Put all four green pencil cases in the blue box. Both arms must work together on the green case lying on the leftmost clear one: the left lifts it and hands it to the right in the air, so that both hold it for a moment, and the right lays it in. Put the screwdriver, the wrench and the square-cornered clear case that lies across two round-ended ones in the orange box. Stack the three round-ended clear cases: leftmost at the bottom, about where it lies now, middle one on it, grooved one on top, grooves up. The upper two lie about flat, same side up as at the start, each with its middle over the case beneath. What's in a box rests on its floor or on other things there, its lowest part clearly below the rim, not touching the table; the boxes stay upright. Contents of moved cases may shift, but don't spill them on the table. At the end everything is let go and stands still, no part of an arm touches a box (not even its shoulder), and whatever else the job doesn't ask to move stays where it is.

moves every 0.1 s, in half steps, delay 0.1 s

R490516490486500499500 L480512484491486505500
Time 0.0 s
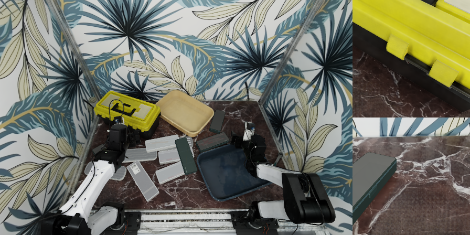C551 R592690379502531595600501497096 L443678366491559580599494516095

R481534479469502499500 L458524466483472507500
R466526473465500499500 L441530453475460509495
R455504477468500500500 L432528444474452510495
R450490480469498499500 L430520445475450512494
R449488478468500500500 L429512448476450511500
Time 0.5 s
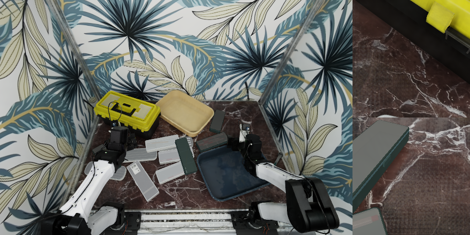C551 R586694375500547589600500500096 L436684360477567570595500531091

R447492475465500499500 L432508453478452510495
R446494469464500497500 L435508454480454509500
R443492468464500497500 L438506459482458508500
R442492466461498496500 L444502462483462507500
R437492466461498496500 L453498469488468507500
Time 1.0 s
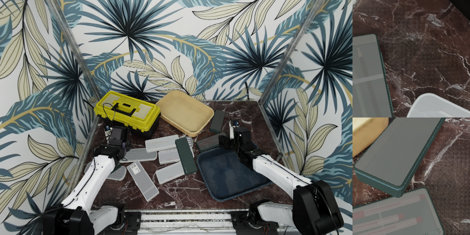C551 R572691372495562578600500507096 L427687353460574553585508552086

R435498466458498494500 L458496473490472506500
R433504462455498493495 L461496476490476506500
R433504462455498493495 L465496478491478508500
R435504461457498492495 L469494481492482507500
R435502458456496491500 L470494480492484507500
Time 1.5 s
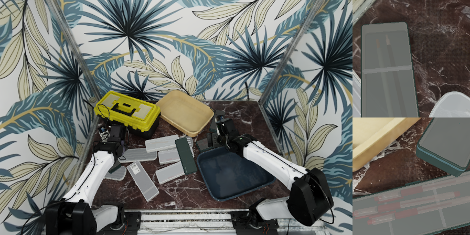C551 R555688369491578561599501513091 L422689350453577543577512562086

R433504458456496491500 L469492481492484507500
R432502456456494491500 L471490482492484507500
R431504454456494491500 L472492483492484507500
R431504454455494489500 L473492485492484507500
R435504458459494489500 L475490489495488507500
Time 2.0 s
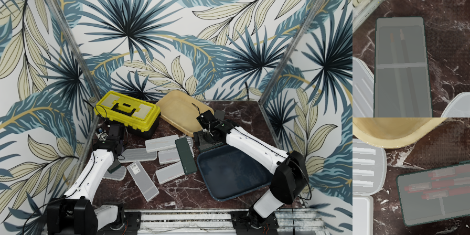C551 R536686365491592539598501520090 L420690348451579537573515567086

R439504461462494489500 L480488488495490507500
R452504463467494491500 L482486489498492508500
R459502468470496492500 L483486491498492508500
R467504470475496491500 L483488491497494506500
R471504473477498492500 L484488493497494506500
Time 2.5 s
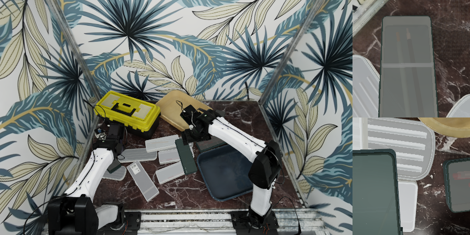C551 R525685363492596525597502524090 L419690347449579535572515568086

R476506474482498492500 L487490493498494505500
R480504477483498494500 L490494494497496504500
R484504479484498493500 L495498496
R486504480484498493500
R487506477486498492500
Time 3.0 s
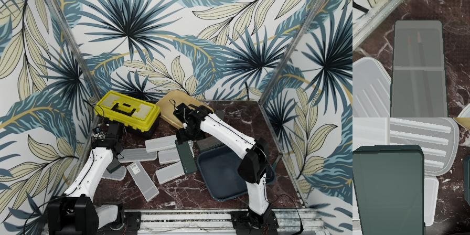C551 R519685362493598518597503525090 L417688347447578533569518570086

R489508476486498492500
R488506479487498493500
R487506485490498494500
R489504488491498496500
R492506486493498495500
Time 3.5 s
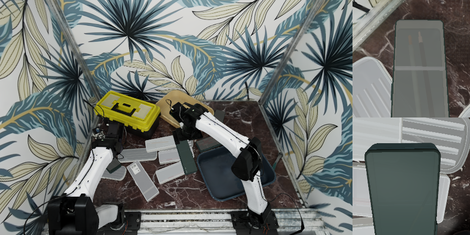C551 R515685362493599514596503527090 L417688346446578533569518570086

R498506485493500495500
R500506484493500495500
R499506487494500497500
R500506488494500497500
R500506488495500496500
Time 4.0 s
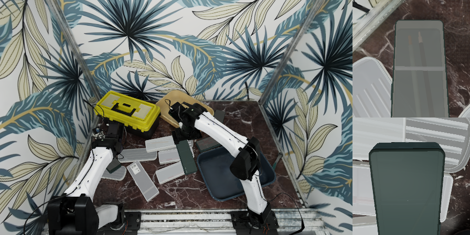C551 R515685361494599513596503527090 L417688346446578533569518570086

R499506489
R500504491
hold
hold
hold
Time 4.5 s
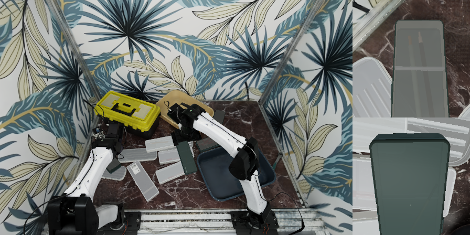C551 R515686360495599511596502527090 L417688346446578533569518570086

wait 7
R491518505506500506500 L506522499504502500505
R483536507510500510500 L511544496509504500505
R487556498509498509500 L513566486506504499507
R491548491510498510500 L511572478
R489532492511498512500 L506560485
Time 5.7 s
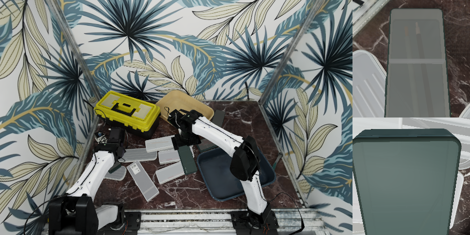C551 R516698358498600509596500527090 L418697344447578534570518569093

R488522495510498510500 L501552490504502500500
R488514500510500510500 L501544493
R491514500507500508500 L499540494
R495510498506500506500 L500536491
R495506498506500506500 L499536489498502501500
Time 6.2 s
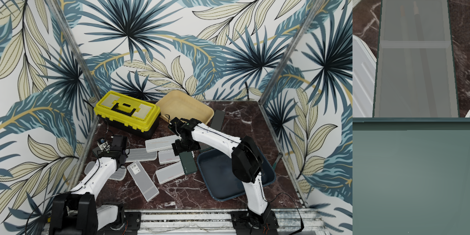C551 R516705356497599510596501527090 L418704343447577535570516569093

R496506497506500506500 L500532491
R496506497505498504500 L497530490
R495502498505498504500 L497530490
R493500499505498504500 L496530489
R496504497 L494532485494502501500
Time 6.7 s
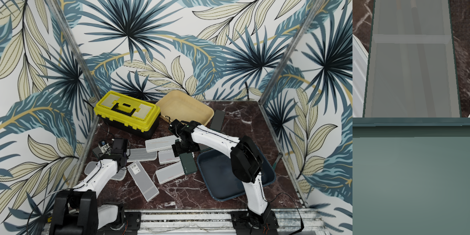C551 R515709357496599511596501527090 L418708343448577537570515570093

R499508494 L495532482491502500500
R501508493 L495528482491502500500
R501504493 L497524483491504500500
R499498494 L497520483494504501500
R498496497 L497518483494504501500
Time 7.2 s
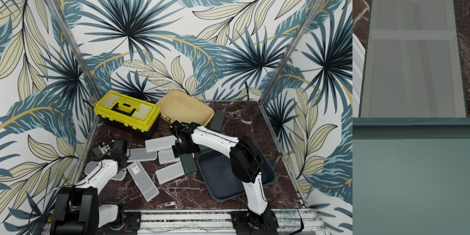C551 R516711356496599511596501527090 L418710343448577536570516569093

R498494497 L497516483494502501500
R499494494 L498514485494502501500
R499494494 L498514485494502501500
R500492496 L498512488494502501500
R497488499 L498506492
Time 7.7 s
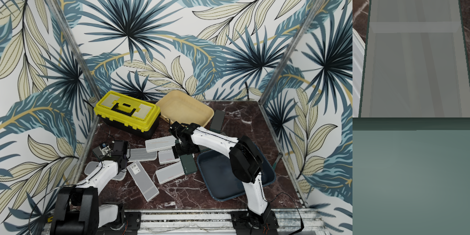C551 R516712356496599511596501527090 L418712341447578534571518568093

R499486503
R499490503
hold
hold
hold
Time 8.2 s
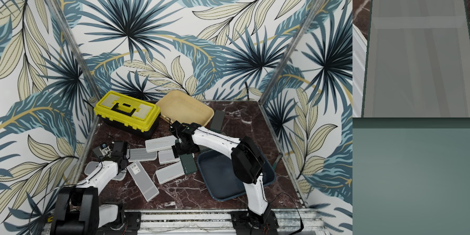C551 R515710356494599512596502528090 L417712341447578534571518568093

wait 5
R502502499499500498460 L499500498500500500460
R502502499499500498460 L500500500500500500460
R502502499499500498470 L500500500500500500466
R502502499497500499475 L500500500500500500475
R502502499499500498475 L500500500500500500475
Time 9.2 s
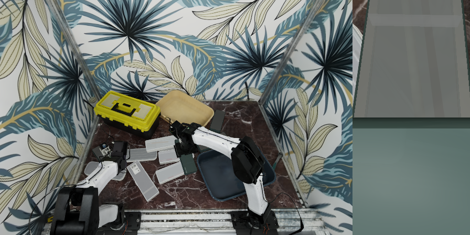C551 R515710356494599512596502527066 L417713341448578534571518568067

R500502500499500498475 L500500500500500500475
hold
hold
hold
hold
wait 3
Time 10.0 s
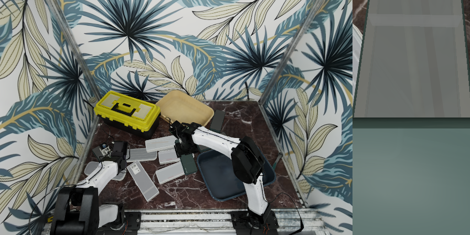C551 R515709356495599512596502527066 L417713341448578534571518568067

hold
hold
hold
R505482488495500496490 L499484487493500499490
R508464477492500493490 L499468473487500501490
R511436475492502493490 L499440478487500501490
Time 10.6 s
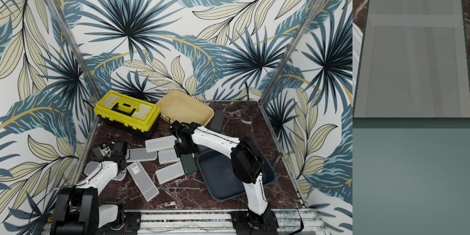C551 R515709356495599511596501528066 L417712340448579533571519568067

R518420474493504492490 L500418488491500500490
R528414477493516492490 L513410495499508503490
R539412480492528491490 L526416490504518503490
R551424481492542491490 L546438476505530504490
R561436482491552491490 L561452475506538506490
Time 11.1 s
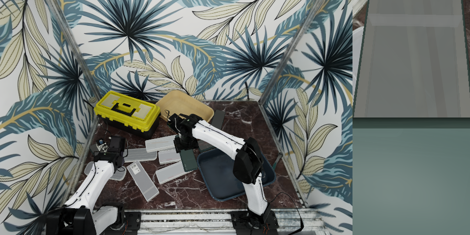C551 R516694354498599510598500522066 L420698337449579535574519564067

R572458478491558491490 L569464472506542506490
R576460480490560494490 L567476469504542507490
R583460481495562498490 L565484465505540509490
R588458478496562500490 L562486467506538510490
R593464469494562501490 L565484473509536509490
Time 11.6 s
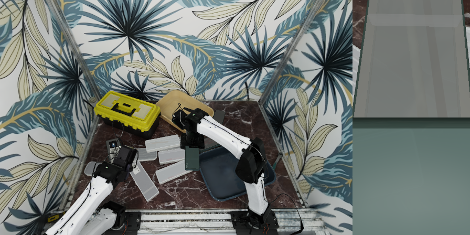C551 R525689352505600505599495490066 L436692332464576554591517537067

R590470468495560503490 L565482477511534508490
R591480465493560504490 L568480482512534505490
R591486465492560507490 L570478486513534502490
R563488474494544506490 L544480496512518500490
R559490474498544508490 L548476500513520499490
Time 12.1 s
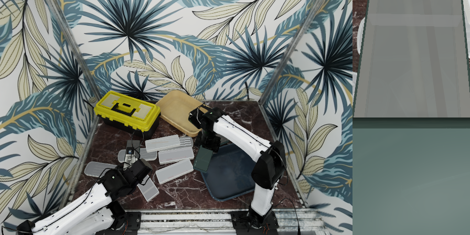C551 R544686347507600499588494454066 L454691326485574566598517504067

R563496474498546508490 L559472503514524497490
R553496472498538508490 L550470504514522497490
R559496478500542509490 L561468507515524494490
R563500481503546510490 L572464510516528491490
R548504480502536508490 L564464512515524494490
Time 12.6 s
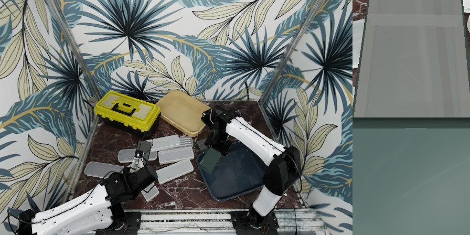C551 R553687345505600498577495436066 L462690324495572569598516490067

R555508487505542509490 L576462512516530491490
R556514494508546509490 L586460511515534489490
R545514491505536509490 L572462510513528490490
R550520504507540508490 L585462508512534489490
R549530514510542510490 L595462506511540487490
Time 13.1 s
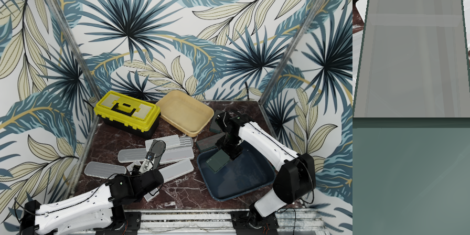C551 R565690344503600499557497418066 L474689324510570571594518470067

R536528507508534509490 L582464507508534486490
R539536512508534507490 L592464505508538486490
R535542522511534508490 L601464505508544486490
R535556517508532507490 L617466503508552489490
R534560515506528506490 L624464504507556487490
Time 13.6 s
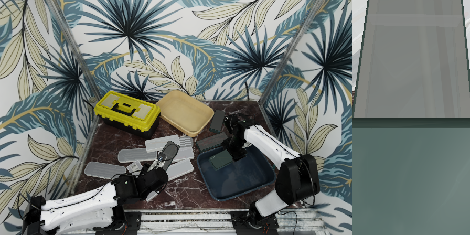C551 R574700346502600501538500408066 L486689324526570566584517449067

R519556510505518504490 L626462507507558487490
R508556502502512503490 L626462507508558486490
R504552495500508504490 L614466511508552486490
R505544493497506504490 L607468511507548487490
R505536493497506504490 L595466513508540489490
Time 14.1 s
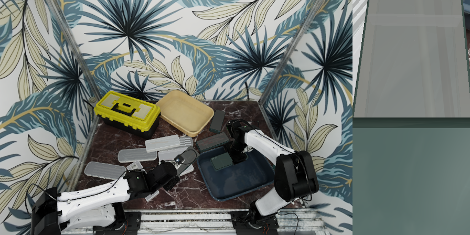C551 R576709347502600502533501406066 L501691324542572555565517426067

R504532491497506504490 L587464513508536489490
R505528488497504504490 L576464512507530487490
R505526488497504504490 L567466513507526487490
R505524488497504504490 L560468512507520487490
R505526488497504504490 L557466512507518487490
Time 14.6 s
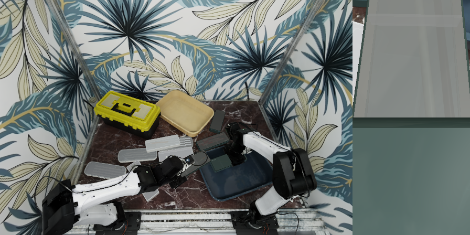C551 R576714347502600502532501405066 L510692324550574545551517416067

R506526485495504503490 L555466513507516487490
R505524484495504503490 L552464515507514487490
R505518484495504503490 L545464514507510484490
R505512484495504503490 L544464512507510484490
R505508484495504503490 L545466511506512485490
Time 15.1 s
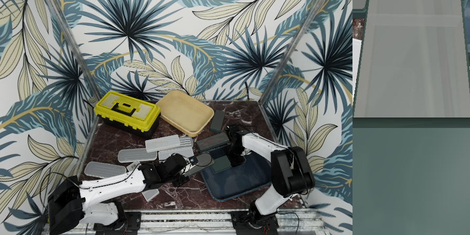C551 R576717347502600502532501405066 L514693325552575541544518412067

R505508484495504503490 L546468513507510487490
R505508484495504503490 L546468516505510488490
R505508484495504503490 L541466516507508487490
R504506486497504502490 L537464513506506485490
R502502492 L534464511506504485490
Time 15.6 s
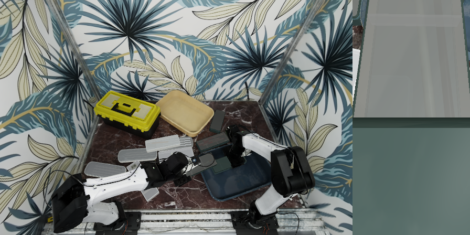C551 R577718346501600500531500405066 L516694325553575539541518410067

L534466511506504485490
L532466512506502485490
L532464512506502485490
L526468510507502487490
L520478507504502491490
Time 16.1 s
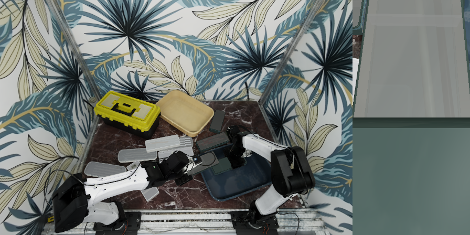C551 R577719345501600499530499405066 L519691326556573539540518410067

L510492501
hold
hold
hold
hold
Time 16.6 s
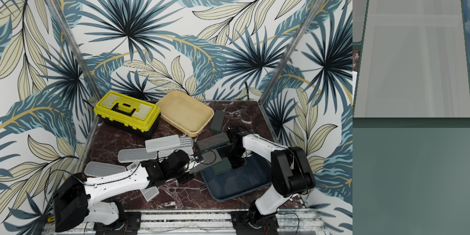C551 R577718345501600499530499405066 L521689327558571540540518410067

hold
hold
hold
R500500500500500500514
R500500500500500500512
R500500500500500500511
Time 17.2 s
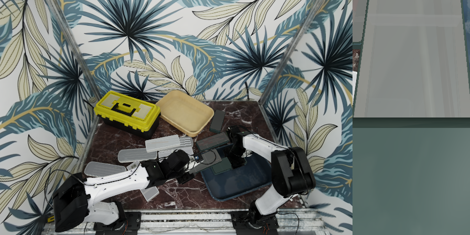C551 R577718345501600500530499405072 L521689327558571540540518410067

hold
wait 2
R502480487493500499500
R504460475487500498500
R505432476490500499500
R503414485493500499500
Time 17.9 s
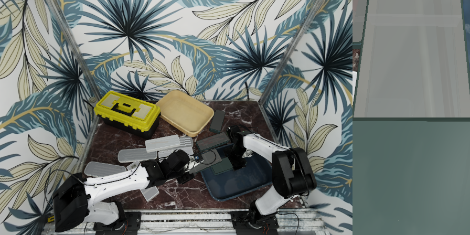C551 R577714343501600497530496405077 L521689327558571540540518410067

R499408487
R497410486495500498500
R487416482495500498500
R479416480496498500500
R469418478498498501500
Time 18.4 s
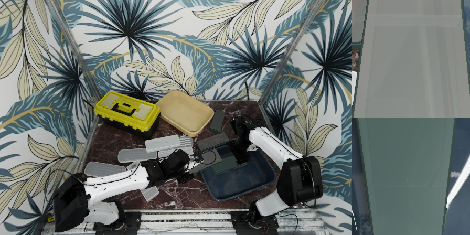C551 R577698344501600499529499404077 L521689327558571540540518410067

R461420476500496500505
R453424474503496501507
R452428476503496501505
R447432479505496502506
R445436483508496502505
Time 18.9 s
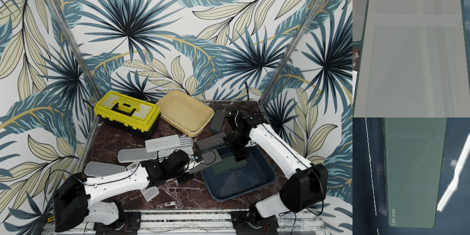C551 R567682342499600504532504405085 L521689327558571540540518410067

R441446485510494501507
R442456487510494501500
R448470490510496501500
R455478493510496501500
R463486496509498500500
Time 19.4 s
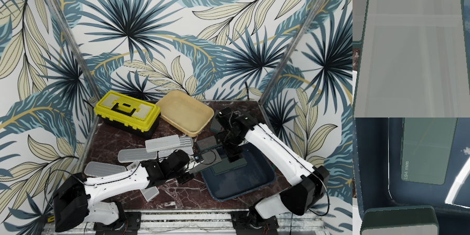C551 R557675339495599509537510408091 L521689327558571540540518410067

R465488499510496501500
R469490502510496501500
R472492504510496501500
R475492505510498501500
R477494504510498501500
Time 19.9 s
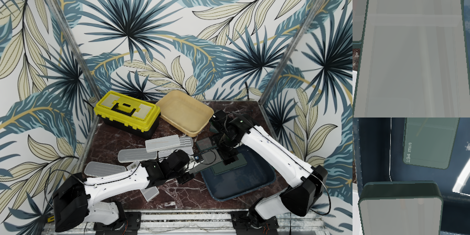C551 R551675337494599511539512409091 L521689327558571540540518410067

R477494504509498500500
R479496503509496500500
R480498502509496500500
R480500502506496499500
R487500501506496499500
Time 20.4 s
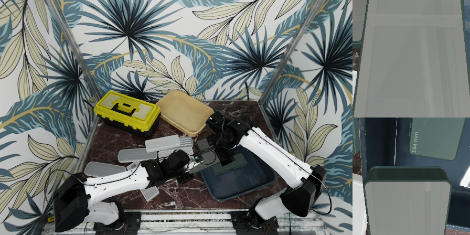C551 R548674337493599513540515409091 L521689327558571540540518410067

R491500500
R495502503
R495500503
R495500503
R495500503
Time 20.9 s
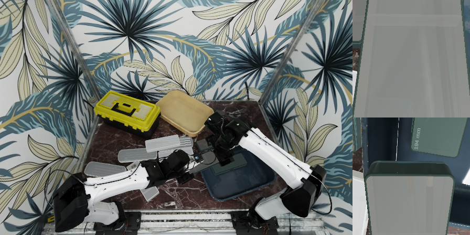C551 R547675336493599514540516410091 L521689327558571540540518410067

R497500502
hold
hold
hold
hold
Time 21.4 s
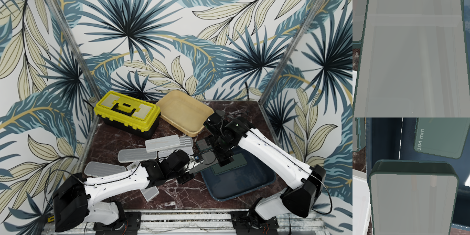C551 R546674337494599516541517411092 L521689327558571540540518410067

R491518508501504502500
R482532517505510504500
R483542514504510503500
R483542514504508503500
R489538513
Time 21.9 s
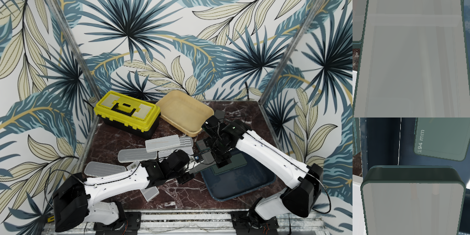C551 R545679337494598516538518409092 L521689327558571540540518410067

R492536511501504502500
R494530510
R494524510500502500500
R494522510
R496522509
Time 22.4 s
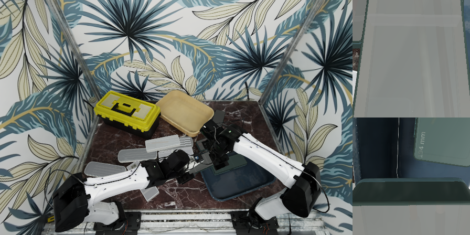C551 R544685338494598517537518409092 L521689327558571540540518410067

R497524506
R498524505
R500526504
R502526503495500496500
R502522503
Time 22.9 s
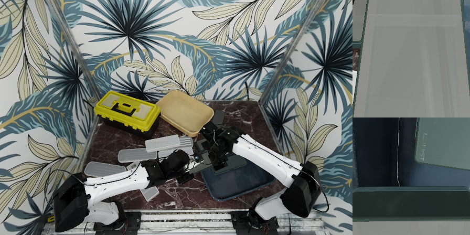C551 R544688338494598517537518409092 L521689327558571540540518410067

R500514504
R500512504
R502512503
R502512503496500497460
R502512503496500497460
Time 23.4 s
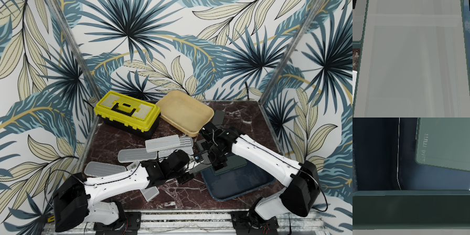C551 R544689338494598517537518409073 L521689327558571540540518410067

R502510503497502499467
R501508502497500499475
R500506500499500498475
R502506499499500498475
R503504501
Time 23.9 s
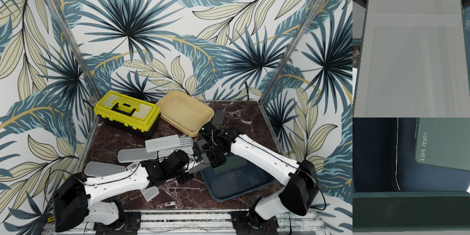C551 R543690338494598516537517409066 L520690327557571540541518410067

R503502501
L503496501
L503496501
L503496501
L503496501
L503496501
L503496501
L503496501
L503496501
L503496501
L503496501
hold
L503496501
L503496501
L503496501
L503496501
L503496501
L503498501
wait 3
L503498501502500499525
L502498499502500499525
L500498500500498500520
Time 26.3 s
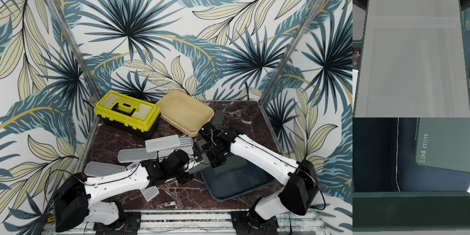C551 R544691339496599516537517409066 L521689328559570540540518410080

R492492498 L489512497496496505500
R489488497499500507490 L484516495493496508500
R490488499499500507490 L484516495495496507500
R490488499499500507490 L467506486492494514500
R490488499499500507490 L452494479491492517500
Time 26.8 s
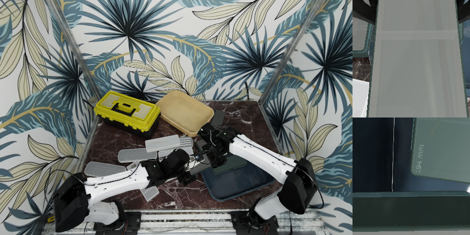C551 R545692339498599516538516409066 L521688328560569540539518410090

R490488499499498507490 L436468481493482513500
R491490500501500506490 L432446490498472505500
R517490493496498505490 L425452501501458502500
R542490485490496503490 L420466508501448502500
R568490482488496502490 L416486510500442504496
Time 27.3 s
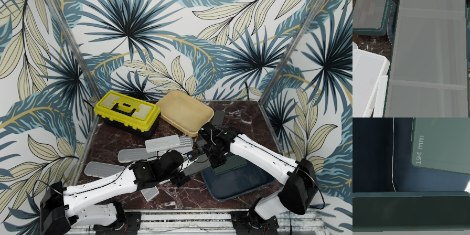C551 R545690338495599515537516408066 L512680324554571546549518415090

R585496480485494502490 L416492513498440505500
R589508475483494498490 L413494512499438503495
R588514473483492498490 L409492514501436502500
R585520471486490499490 L408488512501436502500
R584524469487490498490 L408488512501436502500
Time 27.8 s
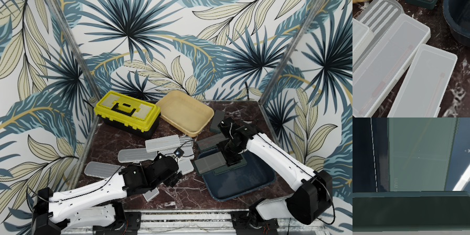C551 R561687337492599510533512406066 L499678325537571560573517434085

R583528467488490500490 L409488510503436501495
R581532468489492497490 L406490509504436503495
R578540468491494496490 L405490507504436503495
R575546467493494492490 L404488508504436503500
R561558466494496490490 L404486506504436503500
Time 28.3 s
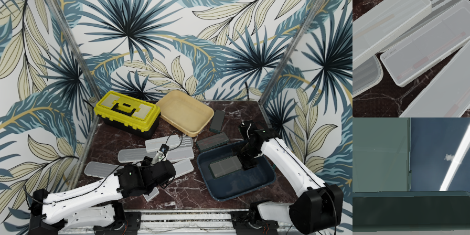C551 R580692332493600504531506405066 L484676325513572569593515467078

R549568468499496487490 L403488504505436504500
R533574477499496487490 L403490504505436504495
R523576485502498487490 L402492502504438507495
R517570497502498492490 L402492502504438507495
R512564500503498494490 L402490500506438506500
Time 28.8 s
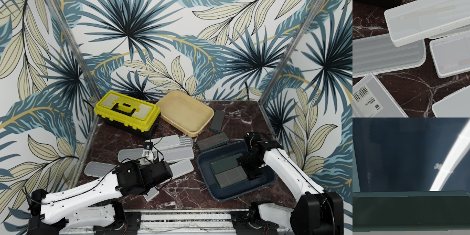C551 R585703325497600502531502405066 L472674325494572569599512497073

R509554504502498495490 L402490500506438506500
R510550501 L402492498504438507500
R511546499499498494490 L405492498506440506500
R510542494497498495490 L408492499506440506500
R510538497496498493490 L408492496506442506494
